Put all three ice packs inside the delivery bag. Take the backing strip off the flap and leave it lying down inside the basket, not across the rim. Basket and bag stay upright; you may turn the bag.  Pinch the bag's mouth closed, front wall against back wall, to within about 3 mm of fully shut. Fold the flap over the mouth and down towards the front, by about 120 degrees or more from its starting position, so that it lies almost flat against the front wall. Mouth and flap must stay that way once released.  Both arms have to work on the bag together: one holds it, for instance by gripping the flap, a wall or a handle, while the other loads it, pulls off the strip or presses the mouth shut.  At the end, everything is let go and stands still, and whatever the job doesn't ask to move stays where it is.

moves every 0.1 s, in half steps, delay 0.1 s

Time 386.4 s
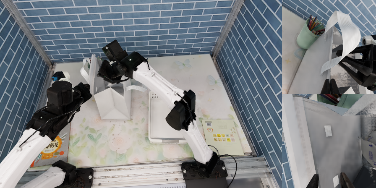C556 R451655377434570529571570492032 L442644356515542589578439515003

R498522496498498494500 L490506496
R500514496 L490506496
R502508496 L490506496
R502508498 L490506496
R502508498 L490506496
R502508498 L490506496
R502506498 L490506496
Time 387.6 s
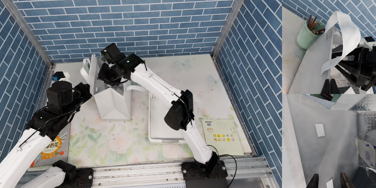C556 R451659376437572528573567492032 L442645356515542589578439515003

L490506496
L490506496
L490506496
R504520498494506494500 L490506496
R506542496489510487500 L490506496
R508564492485510483500 L490506496
R510582490481510481500 L492506496
R514590495481508477500 L492506496
R518598497483506475500 L492506496
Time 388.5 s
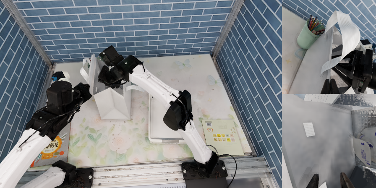C556 R451664375442577527577563487032 L442645355515542589578439515003

R520600497485504471500 L492506496
R524600493485502469500 L492506496
R527596489490496465527 L494506496
R527588487496492464527 L494506496
R527578487500490466515 L494506496
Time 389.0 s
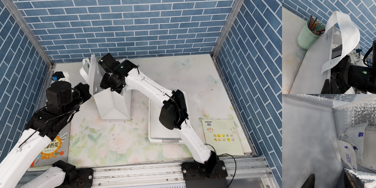C556 R454679375454586522585550483050 L441645355515542589578440515003

R529572487502488466500 L494506496
R525556489499492474500 L496506496
R525564487497492472500 L496506496
R527568485493492472500 L496506496
R527568483493492472500 L496506496
